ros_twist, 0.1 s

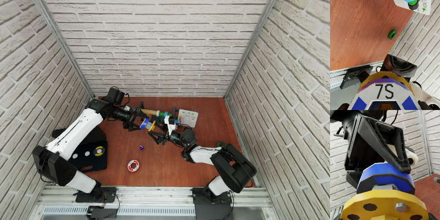R 264 5 267, 33 92 20, 92 -28 -28, 76. L 287 56 284, 4 -80 -60, 50 -51 70, 66. Camera -112 -58 881, 63 0 -78, 1 -100 0

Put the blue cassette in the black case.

right_twist: {linear: {x: -0.007, y: 0.008, z: -0.001}, angular: {x: 0.00, y: 0.00, z: 0.00}}
right_gripper: {position: 0.069}
left_twist: {linear: {x: -0.004, y: -0.005, z: -0.003}, angular: {x: 0.00, y: 0.00, z: 0.00}}
left_gripper: {position: 0.059}
